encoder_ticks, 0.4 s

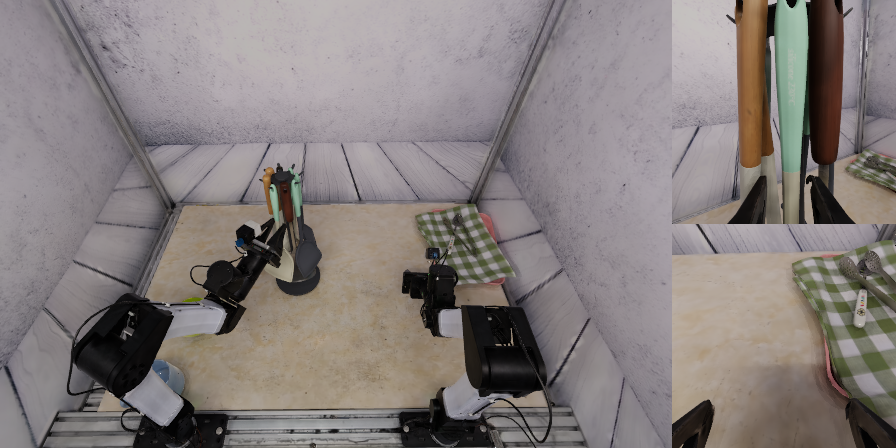R joints -1 90 25 33 1 1, 388 -317 68, 87 -5 -50, -5 -100 1, 89. L joints -27 94 35 75 2 -1, 396 92 278, 83 -47 30, -49 -87 -1, 29. Camera -148 -54 891, 67 0 -74, -1 -100 0
2033,3066,2333,2423,2058,2055,89,1735,3117,2451,2899,2070,2041,29

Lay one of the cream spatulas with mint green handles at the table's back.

2033,3066,2333,2423,2058,2055,89,1736,3119,2451,2888,2077,2042,28
